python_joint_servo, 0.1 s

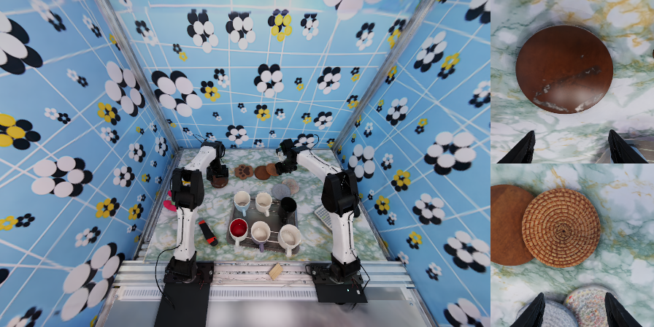R joints 18 130 110 -53 1 -2, 490 -149 77, 29 7 -95, 32 -95 3, 57. L joints -10 134 118 -77 2 -18, 433 223 67, -8 -3 -100, 15 -99 2, 73. Camera -46 67 798, 64 1 -77, 0 -100 -1
right.servo_j([0.316, 2.261, 1.923, -0.924, 0.022, -0.027])
right.gripper.move(0.057)
left.servo_j([-0.169, 2.340, 2.052, -1.341, 0.043, -0.315])
left.gripper.move(0.073)

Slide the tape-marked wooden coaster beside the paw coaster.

right.servo_j([0.322, 2.312, 1.932, -1.007, -0.010, -0.059])
right.gripper.move(0.056)
left.servo_j([-0.173, 2.361, 2.006, -1.404, 0.070, -0.332])
left.gripper.move(0.072)
